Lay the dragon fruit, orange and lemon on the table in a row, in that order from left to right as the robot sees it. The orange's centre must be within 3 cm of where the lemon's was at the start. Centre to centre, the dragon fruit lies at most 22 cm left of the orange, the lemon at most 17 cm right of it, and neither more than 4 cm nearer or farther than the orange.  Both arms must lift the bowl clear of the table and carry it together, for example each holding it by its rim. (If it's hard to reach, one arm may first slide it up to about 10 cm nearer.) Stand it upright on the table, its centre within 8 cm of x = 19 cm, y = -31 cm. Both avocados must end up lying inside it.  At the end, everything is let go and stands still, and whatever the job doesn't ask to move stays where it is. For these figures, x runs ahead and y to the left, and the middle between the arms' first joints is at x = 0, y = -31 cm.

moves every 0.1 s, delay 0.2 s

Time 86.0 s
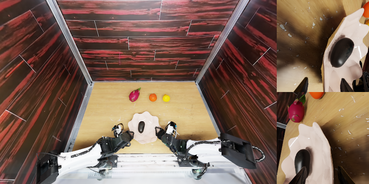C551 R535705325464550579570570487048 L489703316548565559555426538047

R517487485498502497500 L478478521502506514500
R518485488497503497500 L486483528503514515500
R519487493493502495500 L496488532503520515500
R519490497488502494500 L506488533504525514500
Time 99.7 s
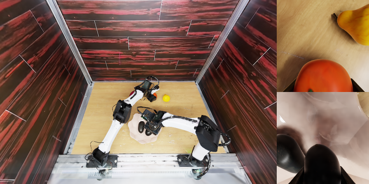C551 R520709322487599507585514449048 L536714405556578529551495414070

R501506503
R501505502
R501504502501500499517 L501501500500501500520
R502502502501500499517 L500501499500501500520
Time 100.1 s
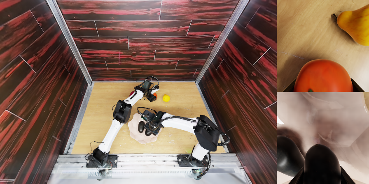C551 R519711322487599507585515449048 L537714405556578529551495414070

R502502502501500499512 L500500500500501501513
R503502501
R503501501
R503501501
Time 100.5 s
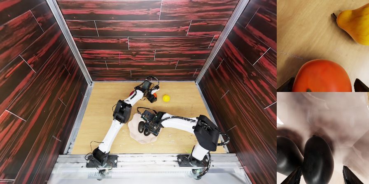C551 R519711323486599507585515449065 L537715405556578528550495414089

R502501501 L499499499
R502501501
R502501501
hold
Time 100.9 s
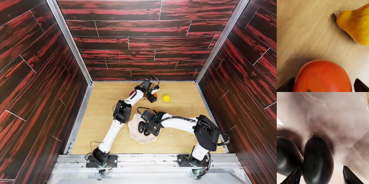C551 R519711323487599508585515449065 L537715405556578528550496413089

hold
hold
R503490499 L494492497
R504480498 L488484494
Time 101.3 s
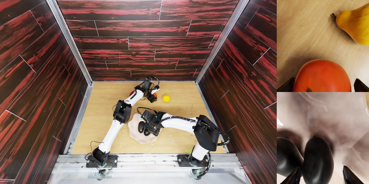C551 R519711323487599508585515449065 L537714405556578528550496413089

R505468498 L481474489
R505456497 L477453490503499498500
R503446499502500502515 L478433492506499496500
R502442499502500503515 L480426492507499495500
R502446499501500502518 L485431490506500495500
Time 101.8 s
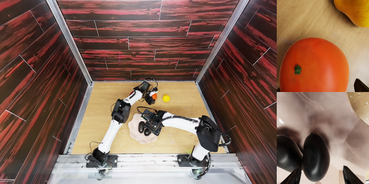C551 R521706322490599507585512449069 L531716399552582523550493414089

R504452497500500501510 L487441486504501496500
R504461497500500501505 L489456485502501498500
R504468497 L490466486
R503473498 L491473489
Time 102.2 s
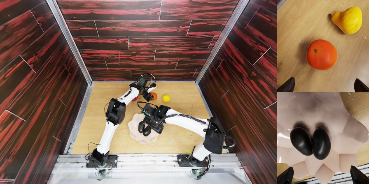C551 R520693322488599508585514449089 L527699398555579528550496414089

R502476499 L492476491
R500478500502500503500 L493477492
R499480500502500503500 L494476494
R498481501502500504500 L495475495502500497500
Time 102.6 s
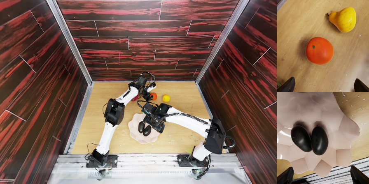C551 R522689322491599506585511449089 L525697395554580527550495414089

R498482501502500504500 L495476496503500497500
R498483502502500504500 L495476497503500497500
R497483502503500505500 L496476497503500497500
R496484502503500505500 L497476498503500497500
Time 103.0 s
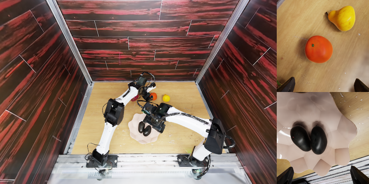C551 R522688321492599506585510449089 L525696394554580526550495414089

R497486501502500504500 L498477499503500497500
R498490501501500503500 L499484499
R499496500 L499495499
L500504499
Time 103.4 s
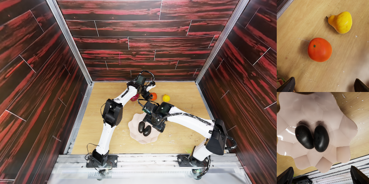C551 R521685322488599508585514449089 L524690394556578528550496413089

L500507500
L500505501
L500505501
L500505501
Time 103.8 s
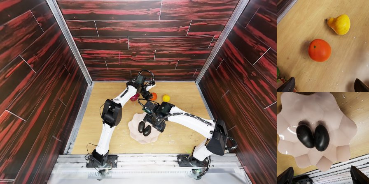C551 R522684322488599508585514449089 L524689394556578529550496413089

L500505501
L500505501
L500505501
L500505501
L500504501
L500504500
L500504500
L501504500
L501504500
L500504500
L501502500
